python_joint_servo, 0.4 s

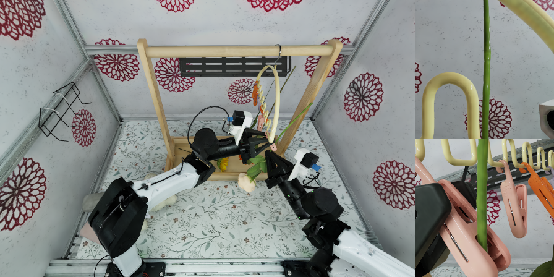R joints 37 49 23 36 12 18, 275 -135 319, 88 41 22, 47 -82 -32, 3. L joints -42 102 72 50 42 -23, 290 -122 376, 5 -97 25, -99 -1 15, 19. Camera -59 59 798, 64 -1 -77, -1 -100 0
right.servo_j([0.652, 0.850, 0.404, 0.632, 0.214, 0.308])
right.gripper.move(0.003)
left.servo_j([-0.739, 1.789, 1.260, 0.878, 0.731, -0.403])
left.gripper.move(0.019)

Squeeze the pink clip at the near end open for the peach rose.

right.servo_j([0.653, 0.849, 0.403, 0.641, 0.219, 0.310])
right.gripper.move(0.000)
left.gripper.move(0.016)
